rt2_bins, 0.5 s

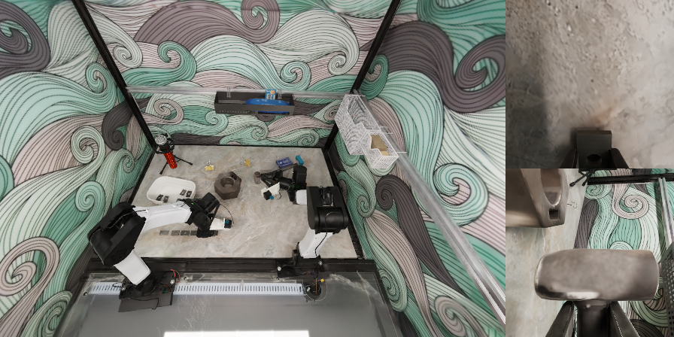R 381 -197 156, 55 82 -18, 16 12 98, 20. L 185 62 21, -4 -24 -97, -99 12 1, 22. Camera -146 -61 882, 62 -10 -77, -12 -99 3

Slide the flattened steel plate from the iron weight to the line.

0 128 128 128 128 128 128 255 128 128 128 128 129 127 159
